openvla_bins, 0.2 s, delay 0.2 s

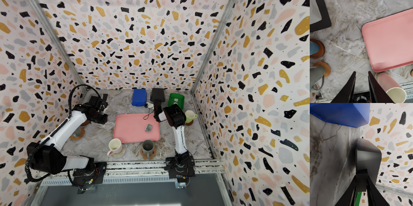R 23 -15 1090, 1 -57 82, 4 -82 -57, 22. L -364 127 813, 2 38 92, 98 18 -9, 27. Camera 891, 5 -64 -76

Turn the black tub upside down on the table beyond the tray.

128 128 128 128 128 129 0 127 128 128 128 128 128 72
